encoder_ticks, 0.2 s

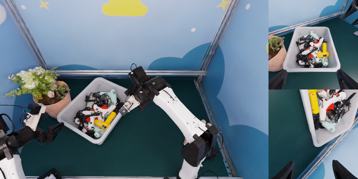R joints 37 100 109 -70 0 -102, 337 -59 268, 40 29 -87, 57 66 48, 70. L joints 38 43 67 -75 57 46, 188 275 324, 79 -45 -43, -50 -87 1, 91. Camera -136 -52 895, 65 -1 -76, 0 -100 1
2468,3182,3292,1256,2049,892,70,2477,2541,2809,1200,2693,2569,91

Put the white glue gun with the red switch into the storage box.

2464,3168,3285,1243,2042,881,70,2477,2541,2809,1200,2693,2569,92
